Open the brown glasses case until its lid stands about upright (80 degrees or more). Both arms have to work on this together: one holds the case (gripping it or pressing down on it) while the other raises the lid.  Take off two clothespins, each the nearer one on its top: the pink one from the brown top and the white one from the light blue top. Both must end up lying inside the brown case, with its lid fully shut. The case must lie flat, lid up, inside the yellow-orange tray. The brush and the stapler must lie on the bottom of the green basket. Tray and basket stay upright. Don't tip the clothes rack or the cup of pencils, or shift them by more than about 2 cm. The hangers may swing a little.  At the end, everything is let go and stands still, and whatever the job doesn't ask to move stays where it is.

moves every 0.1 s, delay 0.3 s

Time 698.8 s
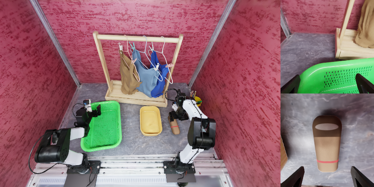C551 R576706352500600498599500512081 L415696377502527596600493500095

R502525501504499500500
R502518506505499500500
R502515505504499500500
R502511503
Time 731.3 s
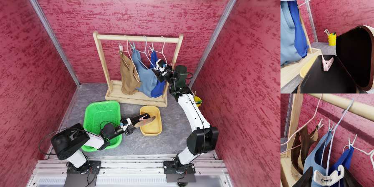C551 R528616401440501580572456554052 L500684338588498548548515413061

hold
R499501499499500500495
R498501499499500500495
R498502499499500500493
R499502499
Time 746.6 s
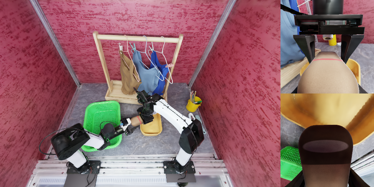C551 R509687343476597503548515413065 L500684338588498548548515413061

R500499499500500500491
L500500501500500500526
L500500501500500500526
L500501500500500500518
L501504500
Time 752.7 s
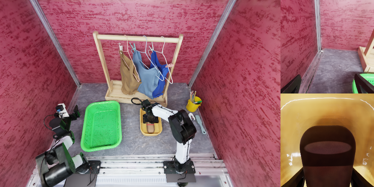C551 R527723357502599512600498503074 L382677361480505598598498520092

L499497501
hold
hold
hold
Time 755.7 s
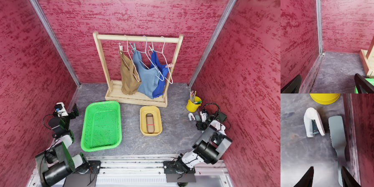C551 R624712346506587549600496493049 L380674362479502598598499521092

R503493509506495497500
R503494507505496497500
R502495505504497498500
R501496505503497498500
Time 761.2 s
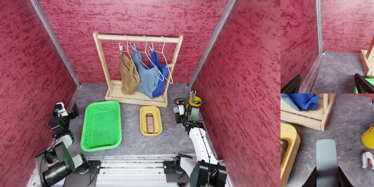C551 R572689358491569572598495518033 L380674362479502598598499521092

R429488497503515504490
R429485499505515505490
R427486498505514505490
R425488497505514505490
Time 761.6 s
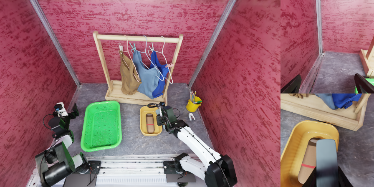C551 R539691353485573567597499523033 L380674362479502598598499521092

R424489495506513505490
R424490494506511505490
R424490493506510505490
R423491494505509504490
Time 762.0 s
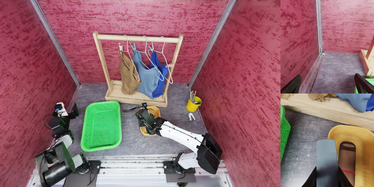C551 R507689349483572568598503521033 L380674362479502598598499521092

R422492494505508504490
R422494493505507503490
R432503495504507500490
R441512499503507498490
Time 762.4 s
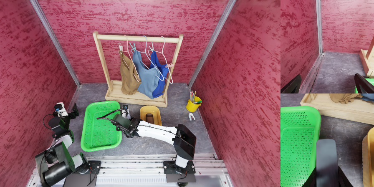C551 R475689345479569569598509520033 L380674362479502598598499521092

R466524505502507494490
R485532510501506491490
R502527511502506490490
R506516511503505492490
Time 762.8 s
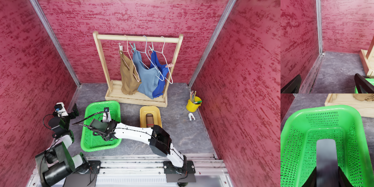C551 R446691341475568570597515520033 L380674362479502598598499521092

R508503510504505495490
R509496510504504497490
R510494510504504497490
R510495510504504497490
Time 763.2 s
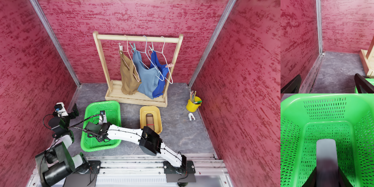C551 R442701341481571568598509518033 L380674362479502598598499521092

R510495509504504497490
R509495508504504497490
R508496507504503497490
R506497505503502498490
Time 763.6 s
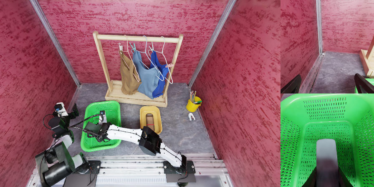C551 R442701342481571568598509518033 L380674362479502598598499521092

R504499504
R503500502
R502501502
hold
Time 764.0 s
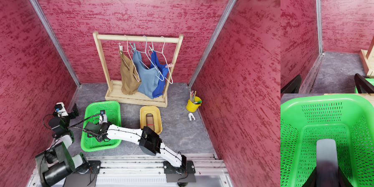C551 R443700343484569571598507516033 L380674362479502598598499521092

hold
hold
hold
hold
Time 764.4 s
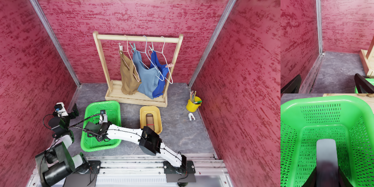C551 R443700343484568571599506516033 L380674362479502598598499521092

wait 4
R500507499
R501514499499500498490
R502527499498500496490
R502536499497500495490
R503545500496500494490
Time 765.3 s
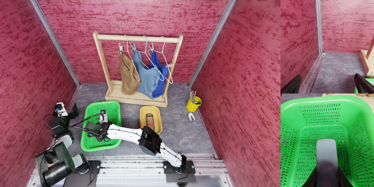C551 R444700343485568571599505515033 L380674362479502598598499521092

R503547500496500494490
R501538500497500497490
R499527500
R497519499
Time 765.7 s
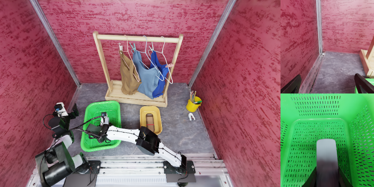C551 R445710343489570570599500515033 L380674362479502598598499521092

R496515499
R497514499
R498514499
R498511498
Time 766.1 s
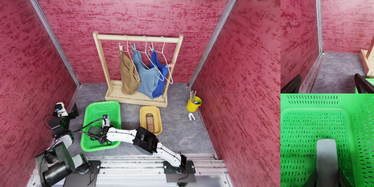C551 R446717344491571570599497515033 L380674362479502598598499521092

R498509498
R499508498498499500514
R499508498498500499513
R499508498498500499511
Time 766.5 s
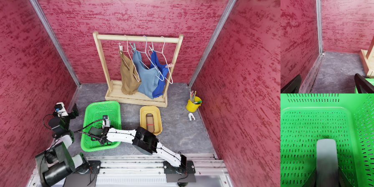C551 R446719344491571570599498515033 L380674362479502598598499521092

R499507498
R499503499
R498497499
R498495500
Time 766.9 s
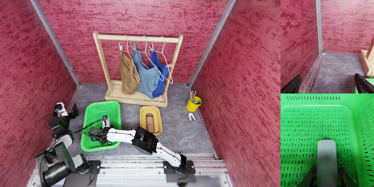C551 R446721343491572569599497515045 L380674362479502598598499521092

R498496500
hold
hold
hold
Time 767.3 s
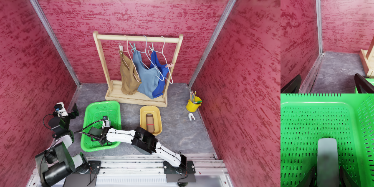C551 R446722343491572568599498515045 L380674362479502598598499521092

hold
R500488500501500502500
R500476500501499503500
R500448500503499506500
R500421500505500509500
R509399501506499512500
R519388501507499513500
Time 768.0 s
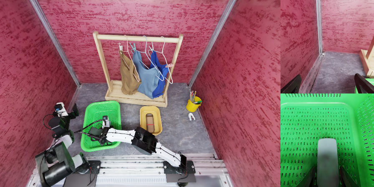C551 R446721343491572568599498515045 L380674362479502598598499521092

R553414499505499508505
R584449499503499501505
R605482499500499496507
R602492500500498497505
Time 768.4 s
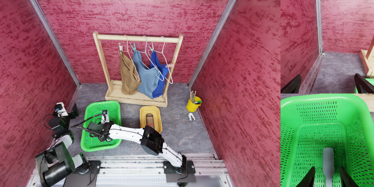C551 R448696343483569571598508515046 L380674362479502598598499521092

R595490499500496500506
R591487497501494501500
R591487498501494501506
R592491499501493500500
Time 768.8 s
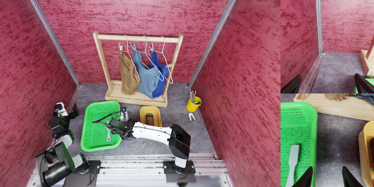C551 R479690342489571570599502513053 L380674362479502598598499521092

R593496502500493499505
R592501503500491497500
R590505506500490497500
R587508507500487496500
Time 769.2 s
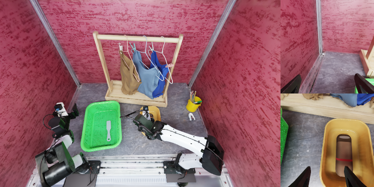C551 R513688342490572569599502512060 L380674362479502598598499521092

R584512511500484497500
R578513515501481498500
R573513520502478499500
R569510526505475499500
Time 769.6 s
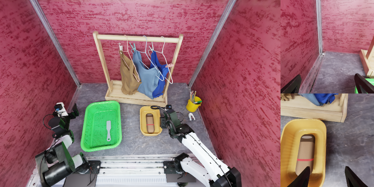C551 R550688346496573568600502505062 L380674362479502598598499521092

R568511531508475499500
R571504537513476498500
R561506533515479496500
R552511529515482495500
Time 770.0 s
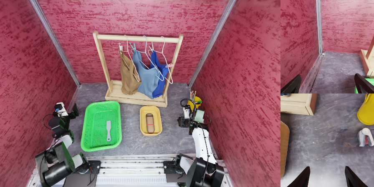C551 R588698350495580559600504503062 L380674362479502598598499521092

R536517520513485495500
R529520516511488496500
R521512514510490496500
R516505512509492496500
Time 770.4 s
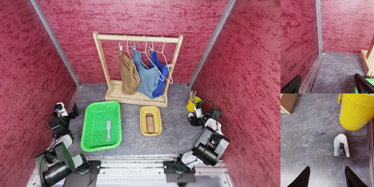C551 R609706356488578561599506512062 L380674362479502598598499521092

R507495511509493496500
R501491509508494497500
R499491507507495498500
R498492506506496499500
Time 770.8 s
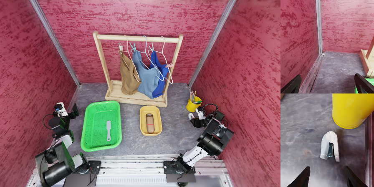C551 R617715359484577562598505518062 L380674362479502598598499521092

R498492506506496499500
R498493505506496499500
R498494504505497499500
R498495502503498500500
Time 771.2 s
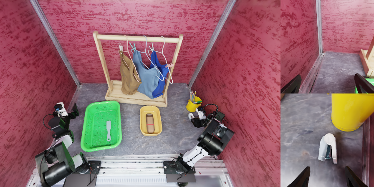C551 R618714360484576564598503521062 L380674362479502598598499521092

R498497501
R498499500
R499499499
hold
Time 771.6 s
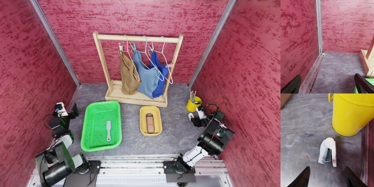C551 R618713361483573566597501523062 L380674362479502598598499521092

hold
R499505504501502500500
R498509508503503500500
R497521519506505501500
R495531527508507503500
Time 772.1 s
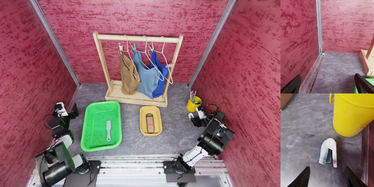C551 R618713361483572567597501524062 L380674362479502598598499521092

R495531528507506503500
R497524524506505502500
R502510519505505500500
R503505515504504499500
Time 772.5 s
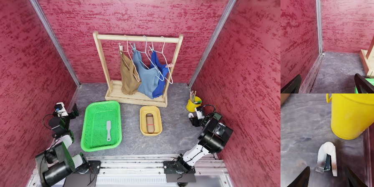C551 R617719365485569571598501520062 L380674362479502598598499521092

R501506508501503500500
R499509504
R499510501
R498510500
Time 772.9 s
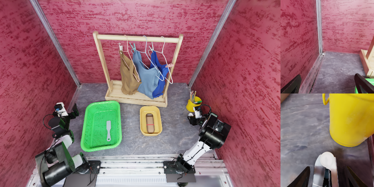C551 R617721370486565575598500518062 L380674362479502598598499521092

R498510500498502501500
R498510500498501501500
R498510499
R498507499
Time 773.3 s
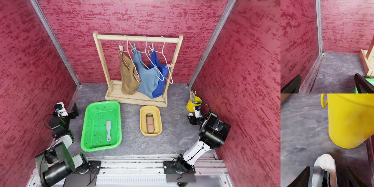C551 R617721371487564576598500517062 L380674362479502598598499521092

R499503499
hold
hold
hold
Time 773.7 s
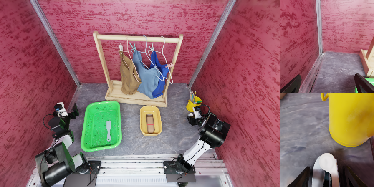C551 R616723371487565575599501517062 L380674362479502598598499521092

R500500500500500500462
R500500500500500500462
R500500500500500500479
R500500499499500500488
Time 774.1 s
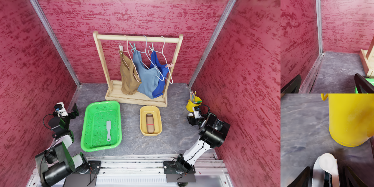C551 R616723371487565575599501516054 L380674362479502598598499521092

R500500500500500500488
R500500500500500500488
R498491495
R497483491
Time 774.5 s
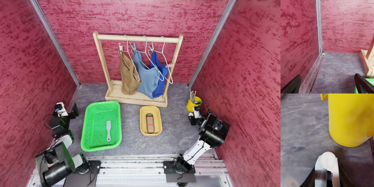C551 R617723371487565575599501516037 L380674362479502598598499521092

R493463481
R491443474
R476433473502497499490
R461435471502494500490
R432455475500488503490
R409471479499483505490
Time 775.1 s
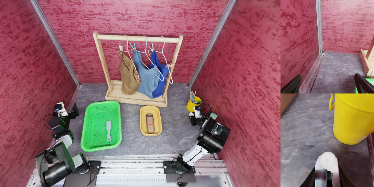C551 R614713367488565575599500516037 L380674362479502598598499521092

R395481485499481506490
R397482487500482505490
R404480491501486504490
R409480494502488503490
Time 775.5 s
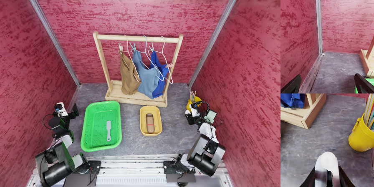C551 R593697361479563575596498528037 L380674362479502598598499521092

R411482497502491503490
R413484501503493502490
R414484507504495502490
R415481513506497503490
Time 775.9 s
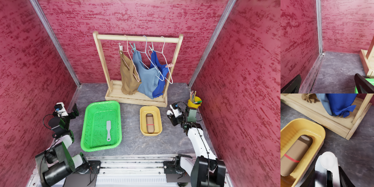C551 R557692356459562567585501552037 L380674362479502598598499521092

R414478521507498504490
R411471527510499506490
R407469529512498507490
R405470529511498508490
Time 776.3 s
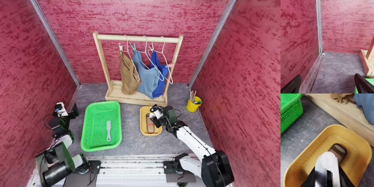C551 R529694352449565556576503565037 L380674362479502598598499521092

R403471527511497508490
R402471526510496509490
R401472524509495509490
R400474522508494509490
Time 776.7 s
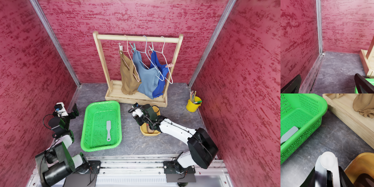C551 R494694355443564551567502574037 L380674362479502598598499521092

R399477520507493508490
R400480518506493507490
R412493516504494504490
R423505515502495501490
